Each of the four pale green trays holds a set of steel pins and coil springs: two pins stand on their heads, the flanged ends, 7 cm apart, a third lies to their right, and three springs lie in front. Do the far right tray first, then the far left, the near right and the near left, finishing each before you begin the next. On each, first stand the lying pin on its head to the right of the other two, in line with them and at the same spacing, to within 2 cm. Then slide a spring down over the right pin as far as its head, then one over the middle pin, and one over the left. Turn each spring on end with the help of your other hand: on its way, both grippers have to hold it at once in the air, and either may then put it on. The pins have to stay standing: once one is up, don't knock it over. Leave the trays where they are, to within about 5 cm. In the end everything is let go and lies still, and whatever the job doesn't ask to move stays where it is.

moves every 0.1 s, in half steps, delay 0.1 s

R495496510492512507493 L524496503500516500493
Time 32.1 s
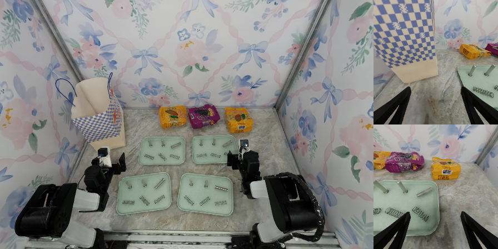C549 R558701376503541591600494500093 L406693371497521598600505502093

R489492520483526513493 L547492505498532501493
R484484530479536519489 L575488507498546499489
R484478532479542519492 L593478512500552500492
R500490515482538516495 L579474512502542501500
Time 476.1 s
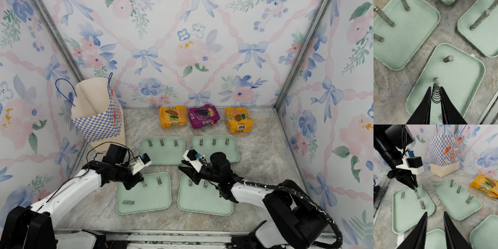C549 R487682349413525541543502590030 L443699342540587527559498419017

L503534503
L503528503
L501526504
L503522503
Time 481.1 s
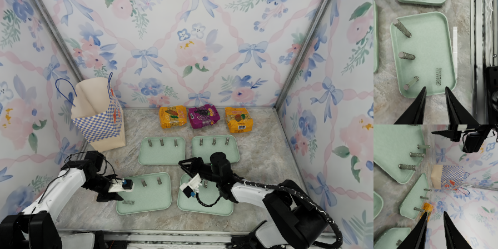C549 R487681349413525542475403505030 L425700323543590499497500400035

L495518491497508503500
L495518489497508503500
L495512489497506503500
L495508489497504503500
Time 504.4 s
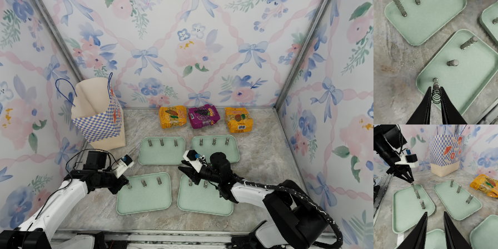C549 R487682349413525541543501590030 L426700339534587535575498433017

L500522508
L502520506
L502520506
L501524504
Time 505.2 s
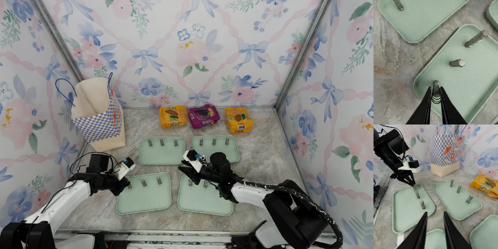C549 R487682349413525541543501590030 L426706340534587536575499433017

L501518502
L501510504
L501506504
L501506502
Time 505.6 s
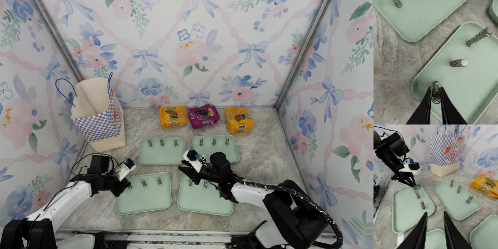C549 R487682349413525541543501590030 L426707340534587536575499433017

L501506502
L501506502
L501504502
hold
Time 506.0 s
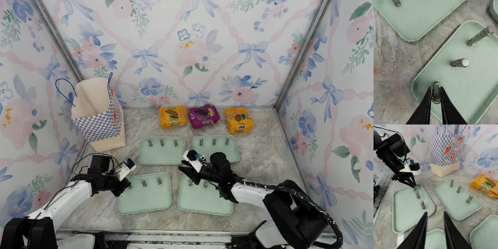C549 R487682349413525541543501590030 L426708340534587535574499433017

hold
hold
L502498499499500498520
L502498499499500498520
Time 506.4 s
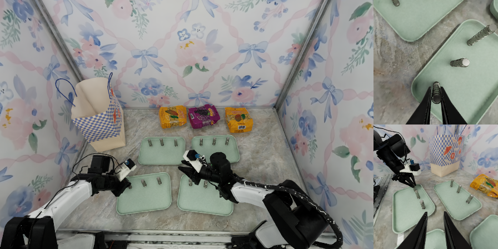C549 R487682349413525541543501590030 L426708340534587535574499432018

L502498499499500498517
hold
hold
hold
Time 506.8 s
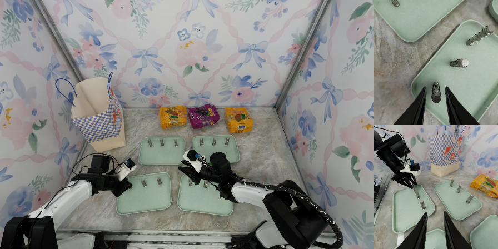C549 R487682349413525541543501590030 L426708340534587535573498432035

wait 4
R523498499494516495500 L500478500
R545496497489530493500 L500458500
R572492495486538489500 L499440502502494499500
R586494495484540490500 L498430501504490499500
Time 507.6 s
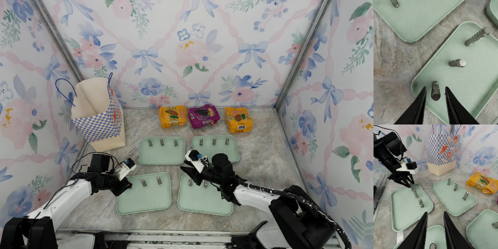C549 R490680348416527547550501587030 L426706340534587534573498432035

R587510497479538487500 L496438495502486499500
R593524495477538486500 L489444493498476501500
R594528495475538485500 L485448492498470501500
R595526490475536487500 L483448493500466500500
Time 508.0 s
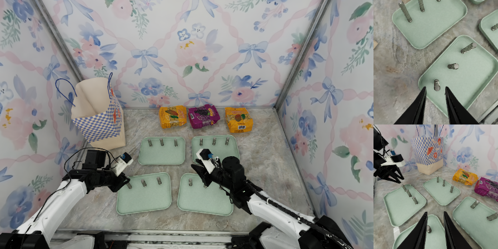C549 R503676348427530561565502576030 L426696341533586539578499437035

R595522488475536487500 L477448492502462501500
R596524486473534487500 L473446493502460501500
R593526484473534487500 L472448496502460501500
R594520486475534487500 L467448495502458501500
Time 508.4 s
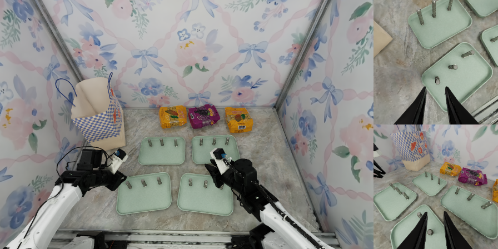C549 R518676347441538571578503563030 L424688340528585545586499450035

R592510485478532488500 L463450494502458501500
R590498486480532489500 L463452494502460501500
R586492487483530491500 L463452494504460501500
R577492485485526492500 L463458494504462501500
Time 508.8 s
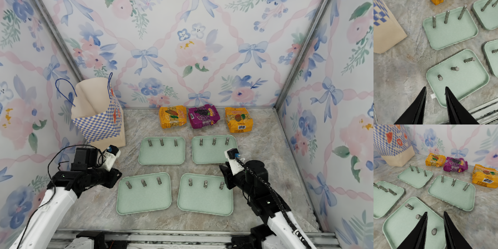C549 R533677346457547577588504547030 L421682340520584550594498465035

R566492484487522491500 L465462496504464501500
R552494484487518491500 L470466497502468501500
R534492488492510494500 L474472497503474503500
R529488491494510493500 L479480498503482503500
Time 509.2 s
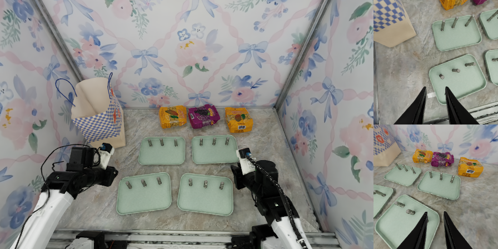C549 R544677344469552579594504534030 L418677339515583553597497478035

R527486492494512495500 L483486499503488503500
R524480495496512495500 L485486500505490503500
R524478497498512494500 L488486502506492505500
R524480497498512494500 L488486502506492505500
